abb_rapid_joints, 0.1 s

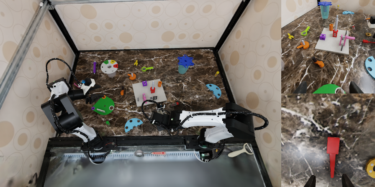R joints 75 83 40 -36 16 56, 115 -71 41, 32 12 -94, 29 -96 -2, 40. L joints 32 92 60 -78 66 112, 266 287 179, 35 -85 -39, -92 -38 1, 62. Camera -150 43 923, 47 1 -88, -2 -100 -2
T_ROB_R: MoveAbsJ [74.6,82.5,40.4,-35.9,16.2,55.9], vmax, fine, tool0;
T_ROB_R: g_MoveTo 40.2;
T_ROB_L: MoveAbsJ [32.4,92.2,59.7,-77.9,65.6,111.7], vmax, fine, tool0;
T_ROB_L: g_MoveTo 62.1;

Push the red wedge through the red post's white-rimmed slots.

T_ROB_R: MoveAbsJ [73.6,85.7,38.4,-31.3,17.2,54.0], vmax, fine, tool0;
T_ROB_R: g_MoveTo 41.0;
T_ROB_L: g_MoveTo 61.0;
